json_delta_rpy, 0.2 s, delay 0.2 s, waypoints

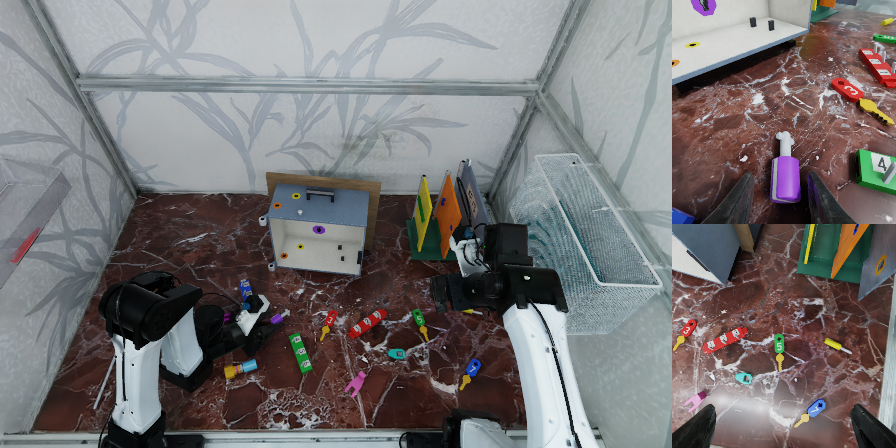R 248 -302 239, 51 10 -86, 18 -98 -1, 93. L 293 96 16, 59 -72 -38, -78 -63 0, 40. Camera -151 -43 902, 65 -2 -76, -1 -100 2

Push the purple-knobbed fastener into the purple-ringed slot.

{"right": {"position": {"x": -0.8, "y": 0.4, "z": -0.4}, "rotation": {"roll": -0.2, "pitch": 0.2, "yaw": 0.3}}, "left": {"position": {"x": 2.5, "y": -5.3, "z": -2.8}, "rotation": {"roll": -0.1, "pitch": -0.7, "yaw": -0.7}}}
